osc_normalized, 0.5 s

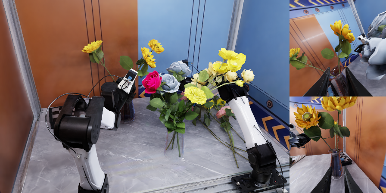R 532 -100 228, 19 96 21, 98 -18 -4, 29. L 379 117 308, 82 -53 22, -39 -79 -47, 39. Camera -512 271 721, 85 -21 -48, -24 -97 0

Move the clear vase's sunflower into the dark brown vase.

done
